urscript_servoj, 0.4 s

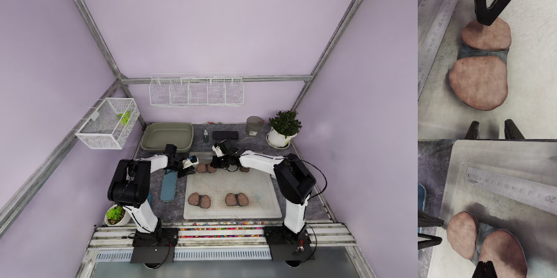R joints 37 114 74 -17 -22 32, 349 36 59, 20 59 -78, 26 -80 -54, 0. L joints -6 105 54 -25 43 68, 325 153 35, 11 -70 -71, -98 -17 2, 23. Camera -52 57 795, 63 0 -77, -1 -100 -1
servoj([0.6541, 1.9962, 1.3002, -0.2976, -0.3793, 0.5571]) # right
rq_move(255) # right
servoj([-0.1037, 1.8265, 0.9432, -0.4358, 0.7438, 1.1854]) # left
rq_move(190) # left

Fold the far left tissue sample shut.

servoj([0.6437, 2.0271, 1.2457, -0.2269, -0.3834, 0.5535]) # right
servoj([-0.1203, 1.8648, 0.9413, -0.3729, 0.7174, 1.1421]) # left
rq_move(192) # left
